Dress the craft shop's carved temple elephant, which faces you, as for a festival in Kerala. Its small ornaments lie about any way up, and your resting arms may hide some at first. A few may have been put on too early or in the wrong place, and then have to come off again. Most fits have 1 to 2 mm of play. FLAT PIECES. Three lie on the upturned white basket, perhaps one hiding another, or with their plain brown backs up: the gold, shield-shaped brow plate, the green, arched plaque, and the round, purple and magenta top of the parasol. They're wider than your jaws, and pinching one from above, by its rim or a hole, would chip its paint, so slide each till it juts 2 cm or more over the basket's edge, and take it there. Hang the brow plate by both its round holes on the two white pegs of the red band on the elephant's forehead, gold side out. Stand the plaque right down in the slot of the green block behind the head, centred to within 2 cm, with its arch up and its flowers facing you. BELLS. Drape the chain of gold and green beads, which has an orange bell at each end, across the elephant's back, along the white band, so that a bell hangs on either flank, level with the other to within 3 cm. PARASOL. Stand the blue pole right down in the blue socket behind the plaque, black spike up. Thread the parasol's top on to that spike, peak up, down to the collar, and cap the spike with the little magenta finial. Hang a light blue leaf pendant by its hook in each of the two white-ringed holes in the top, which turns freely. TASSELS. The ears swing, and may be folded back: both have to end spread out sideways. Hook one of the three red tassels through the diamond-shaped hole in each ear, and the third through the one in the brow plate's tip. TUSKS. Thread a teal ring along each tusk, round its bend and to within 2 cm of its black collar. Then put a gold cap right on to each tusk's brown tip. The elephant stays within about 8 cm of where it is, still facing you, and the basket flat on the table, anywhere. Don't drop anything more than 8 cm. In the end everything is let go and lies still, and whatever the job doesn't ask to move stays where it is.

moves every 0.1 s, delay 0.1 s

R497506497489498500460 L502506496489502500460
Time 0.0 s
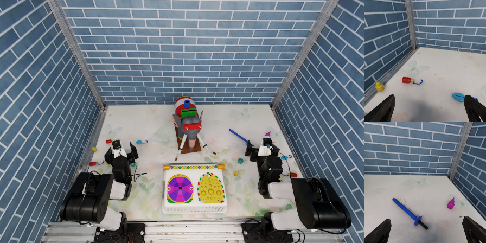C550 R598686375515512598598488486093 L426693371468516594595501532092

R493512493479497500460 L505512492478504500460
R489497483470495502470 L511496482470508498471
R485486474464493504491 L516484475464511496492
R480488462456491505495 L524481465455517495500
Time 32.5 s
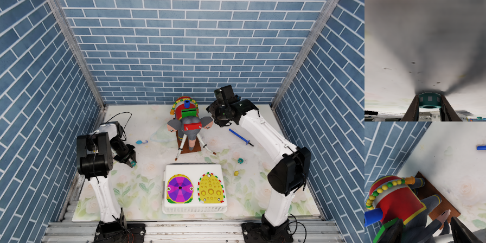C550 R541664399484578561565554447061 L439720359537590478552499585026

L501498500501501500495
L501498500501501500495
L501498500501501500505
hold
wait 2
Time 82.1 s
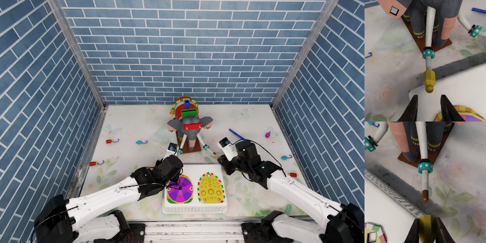C550 R546691354458571556580500560019 L493686344525567570594500467031

R493485511507499503500
R493485510506499503500
R494486509506499503500
R495488507505499502500
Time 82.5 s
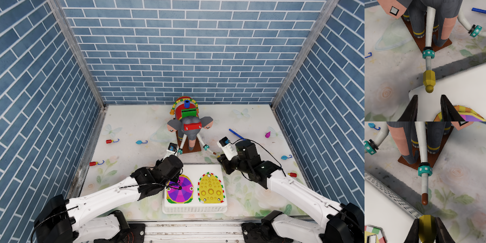C550 R545690355457569558580500560019 L493686344525567570594499467031

R496490506504499502500
R497492504
R498495502
R499497500
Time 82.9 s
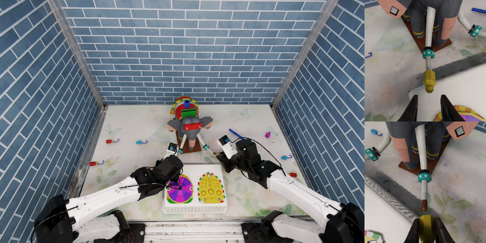C550 R544687357456566560580498560019 L493686344525567570594499467031

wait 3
R496502501
R493504502499499501500
R494504502
R496502502
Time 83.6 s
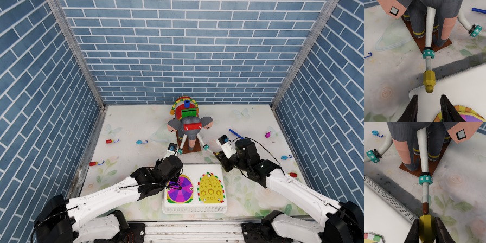C550 R543688357455567559579499561019 L493686344525567570594499467031

R498499501
R498499501
hold
hold
hold
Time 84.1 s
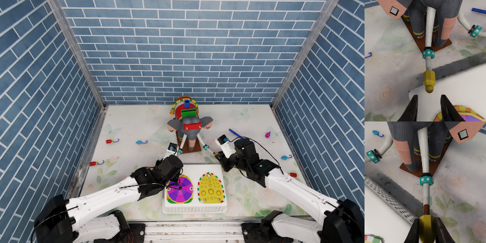C550 R543688358455566560579499561019 L493686344525567570594499467031

hold
hold
hold
hold
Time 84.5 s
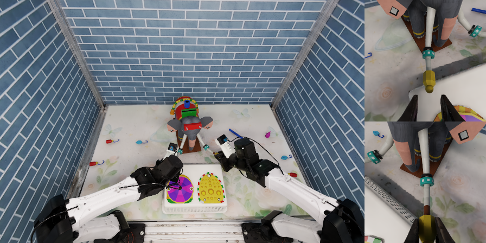C550 R543688358454566559579499561019 L493686344525567570594499467031

R501499502
R502498505499501501500
R503496507500501502500
R504497507500502502500
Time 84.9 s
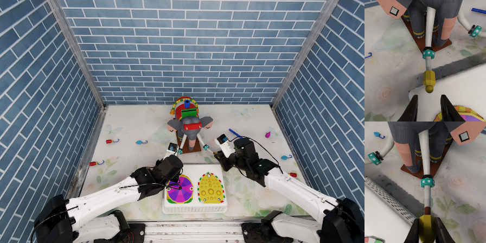C550 R542687359453566559579500562019 L493686344525567570594499467031

R503498506
R501499505
R498499506501501500500
R496499508
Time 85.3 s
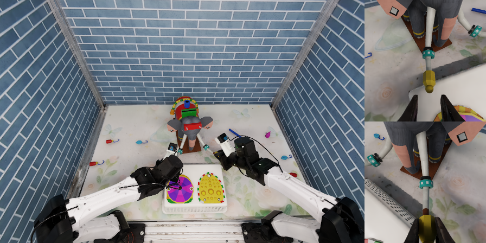C550 R542688359453566558579502561019 L493686344525567570594499467031

R497498509503501500500
R497498510504502500500
R497498511504502499500
R498497510504502499500
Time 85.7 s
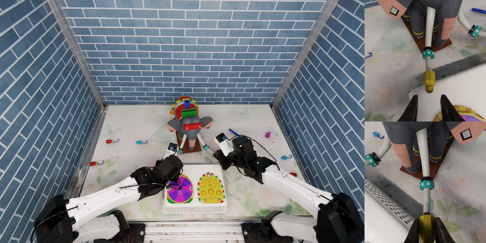C550 R541689360454567558579502561019 L493686344525567570594499467031

R498498510503502499500
R499499509503502499500
R499499509503502500500
R500500505502501500500
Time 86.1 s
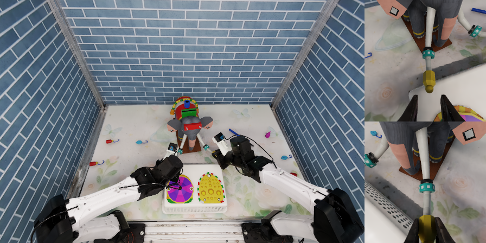C550 R540690361454567558579501561019 L493686344525567570594499467031

R500500500500500500500
hold
R501500500
hold
R501500500500500500524
R501499500500500500524
R501499499500500500516
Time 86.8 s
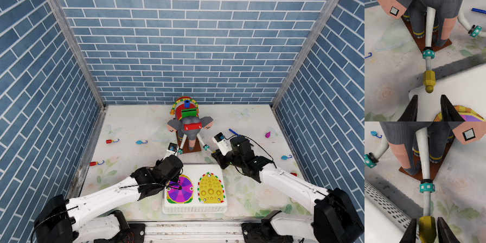C550 R540690361454567558579501561042 L493686344525567570594499467031

hold
R511492490498501499500
R521485481496501498500
R532480477492510499500
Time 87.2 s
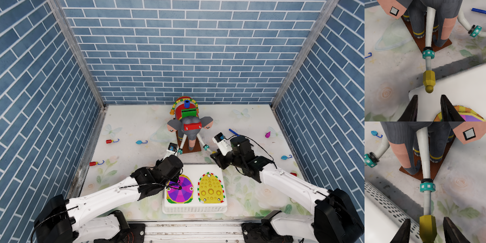C550 R541689360454568557579502561042 L493686344525567570594499467031

R538479477488519500500
R539493483479530501500
R541506489471539502500
R544512499467549503500
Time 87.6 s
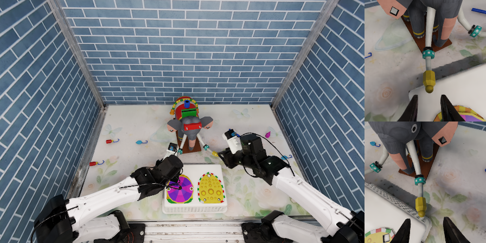C550 R550678357462571559590512543042 L493686344525567570594499467031

R546513506466556503500
R546515515469560503500
R545517520471562502500
R545523526473563501500
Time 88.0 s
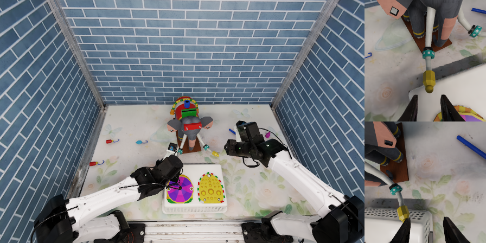C550 R559679365485585550596524487042 L493686344525567570594499467031

R544527529474564500500
R545532531476565501500
R545535530477565501500
R544539529477565504500
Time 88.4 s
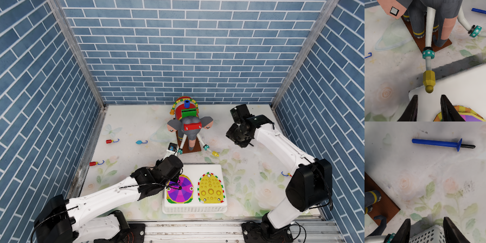C550 R569687381505595532568520430042 L493686344525567570594499467031

R541541528477564507500
R542543523479561509500
R541544517480559511500
R536539507483549511500
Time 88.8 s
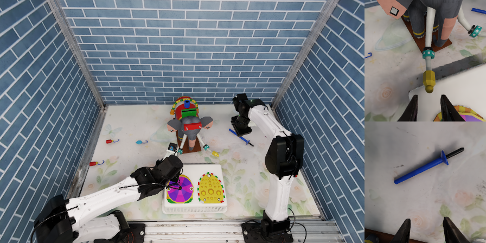C550 R582698397507599515512514402042 L493686344525567570594499467031

R529534502485540511500
R521527493487529509500
R516522491488522507500
R513518487489515504500
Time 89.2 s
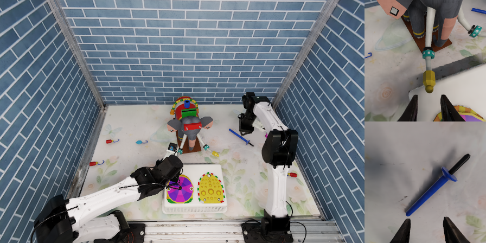C550 R590706403499600509477509403042 L493686344525567570594499467031

R511516486490510502500
R508515483490506500500
R506513482490503499500
R505513482490502498500
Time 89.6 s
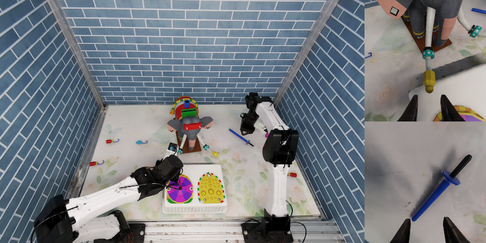C550 R591707404497600509469507405042 L493686344525567570594499467031

R505513482490501498500
R506513483490501498500
R506513482490501498500
R505512484491501498500
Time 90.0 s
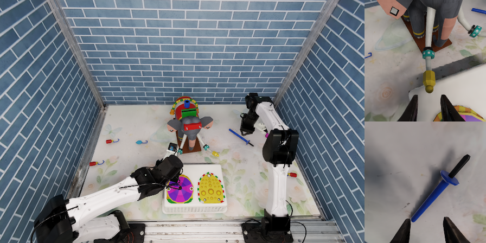C550 R591708402497600506468504405042 L493686344525567570594499467031

R505507488493500498500
R504503492496500498500
R503502495
R502500499
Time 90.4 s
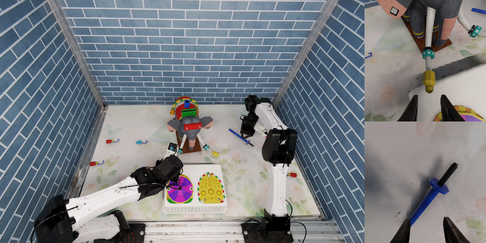C550 R592710399498600500468499405042 L493686344525567570594499467031

hold
hold
hold
hold
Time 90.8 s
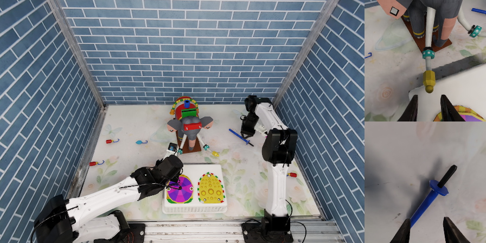C550 R592710399499600500468499405042 L493686344525567570594499467031

hold
R500498501
R500498501
R500498502
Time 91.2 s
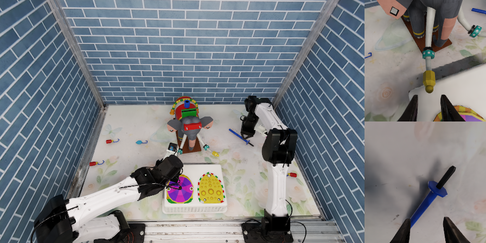C550 R592710399499600499468499405042 L493686344525567570594499467031

R500497502
R500496503
R500496502
R500509506503499501500
R500521509505497501500
R499529506503497501500
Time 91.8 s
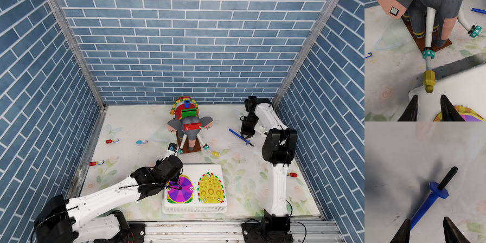C550 R593714399499600499468499405042 L493686344525567570594499467031

R499527504502497501500
R498517504502498501500
R498514500500499501500
R498506500
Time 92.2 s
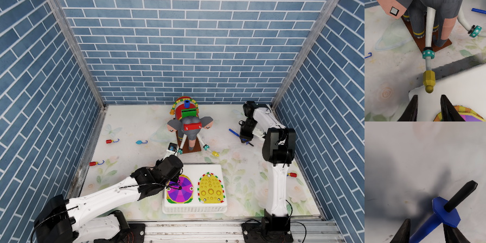C550 R593720399499600500469500405042 L493686344525567570594499467031

R498499502500501501500
R498499502
R498499502
R498499501
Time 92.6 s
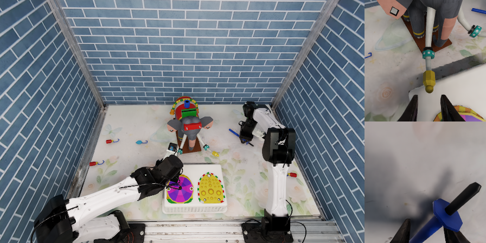C550 R593720399499600500469500405042 L493686344525567570594499467031

R498499501
R498499501
R498499501
R498500500
R498502499
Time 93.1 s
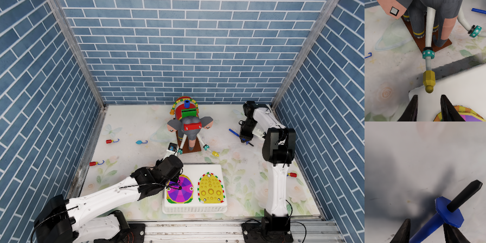C550 R593719400499600501469501405042 L493686344525567570594499467031

R498503498
R498504498
R499504498
R499504499
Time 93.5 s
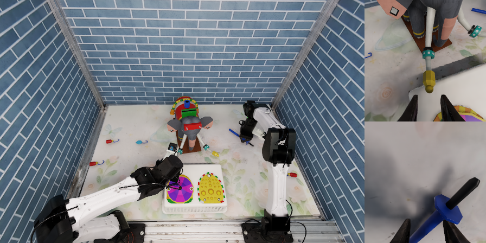C550 R593719400498600501469500405042 L493686344525567570594499467031

R499504499
R500503499
R500501500
hold
